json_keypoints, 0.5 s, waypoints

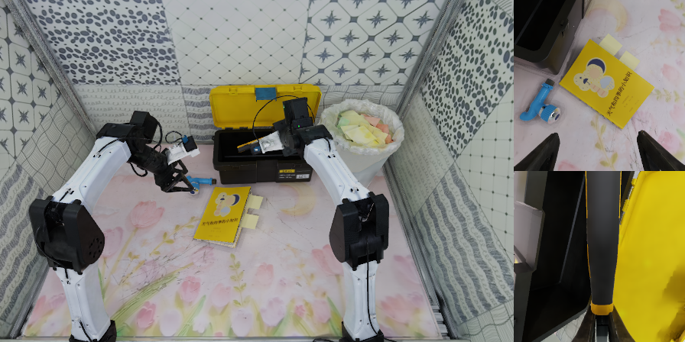R 568 -138 224, 72 21 -66, 58 32 75, 11. L 423 141 190, 10 -59 -80, -92 -36 15, 72. Camera -111 -64 884, 63 0 -78, 0 -100 0
{"right": {"points": [481.7, -163.5, 302.8, 559.6, -142.9, 212.5, 577.4, -133.2, 235.3]}, "left": {"points": [411.1, 211.5, 286.5, 380.4, 124.5, 196.9, 465.6, 157.5, 183.4]}}

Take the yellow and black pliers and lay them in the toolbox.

{"right": {"points": [515.1, -179.6, 306.0, 591.7, -176.1, 213.2, 605.4, -170.8, 226.8]}, "left": {"points": [460.6, 252.2, 236.5, 427.6, 177.5, 135.9, 524.4, 189.0, 143.1]}}
